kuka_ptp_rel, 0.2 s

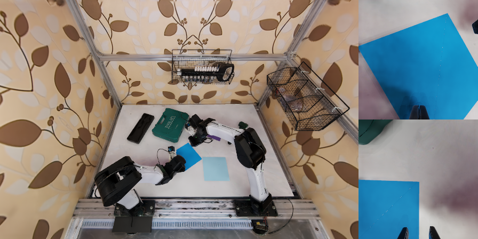R joints 36 124 94 -48 -7 3, 356 -12 42, 9 23 -97, 56 -81 -14, 22. L joints -53 88 24 14 -18 -55, 240 79 26, 62 -29 -73, 2 -92 39, 0. Camera -120 70 883, 63 1 -78, 0 -100 -1

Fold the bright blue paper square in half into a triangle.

R: PTP_REL {A1 -0.19, A2 0.59, A3 -0.61, A4 0.92, A5 -0.19, A6 -0.02}
R: GRIP(21.9)
L: PTP_REL {A1 0.04, A2 2.27, A3 -0.44, A4 1.75, A5 0.00, A6 -0.03}
